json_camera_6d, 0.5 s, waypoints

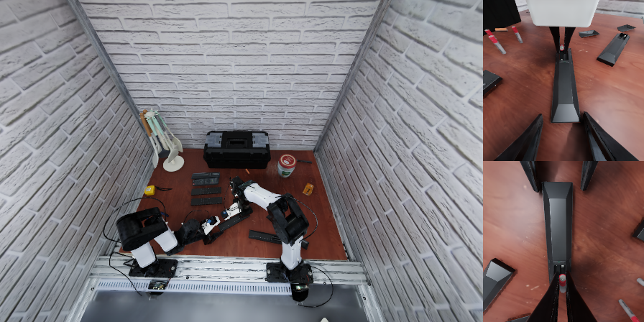R -9 280 919, -18 68 71, -49 -69 54, 9. L -121 350 903, 75 -1 66, 49 67 -55, 59. Camera 932, -1 -64 -77
{"right": {"position": [-0.009, 0.280, 0.919], "rotation": [-0.854, 0.250, -0.456, -0.487, -0.690, 0.536], "gripper": 0.009}, "left": {"position": [-0.121, 0.350, 0.903], "rotation": [0.440, -0.742, -0.505, 0.494, 0.670, -0.554], "gripper": 0.059}}

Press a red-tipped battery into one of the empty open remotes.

{"right": {"position": [-0.008, 0.279, 0.917], "rotation": [-0.853, 0.253, -0.456, -0.490, -0.686, 0.537], "gripper": 0.000}, "left": {"position": [-0.121, 0.350, 0.903], "rotation": [0.440, -0.742, -0.505, 0.494, 0.670, -0.554], "gripper": 0.060}}
